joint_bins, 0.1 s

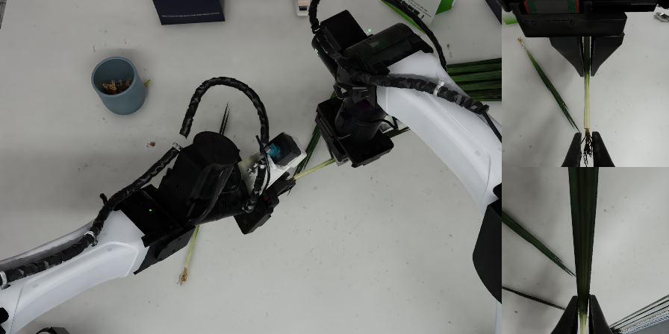R joints 30 117 101 -74 -10 90, 323 -78 105, -10 14 -98, -86 -50 2, 7. L joints -42 85 42 5 14 11, 275 5 116, 40 -69 -60, -86 -51 0, 12. Camera 12 -1 876, 35 7 -93, 4 -100 -6

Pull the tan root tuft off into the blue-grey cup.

126 128 128 128 127 126 15 130 122 124 124 130 129 28
